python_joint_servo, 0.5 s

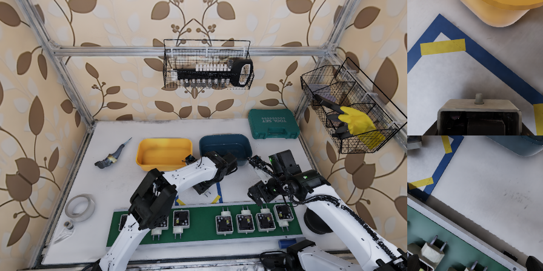R joints 15 61 48 -51 -6 -13, 237 -221 150, 40 23 -89, 50 -87 0, 94. L joints -52 135 111 -67 -26 -92, 335 -8 45, 35 28 -90, 63 -78 0, 59. Camera -107 30 867, 65 -7 -76, -9 -100 2
right.servo_j([0.268, 1.063, 0.844, -0.891, -0.113, -0.231])
right.gripper.move(0.094)
left.servo_j([-0.909, 2.358, 1.939, -1.174, -0.460, -1.604])
left.gripper.move(0.059)

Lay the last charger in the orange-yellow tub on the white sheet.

right.servo_j([0.267, 1.067, 0.844, -0.891, -0.113, -0.231])
right.gripper.move(0.095)
left.servo_j([-0.907, 2.370, 1.944, -1.189, -0.467, -1.607])
left.gripper.move(0.018)
